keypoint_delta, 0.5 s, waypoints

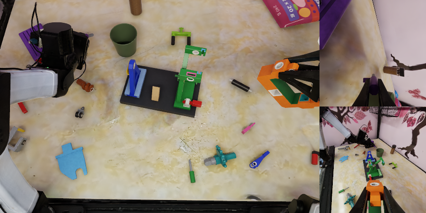R 238 423 262, -83 35 42, 45 -2 90, 28. L -242 638 508, 2 48 88, 32 -83 45, 16. Camera 712, -1 91 41, 100 1 0

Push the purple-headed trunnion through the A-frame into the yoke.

R341453599551585460520590412 L492496490520535479522505494
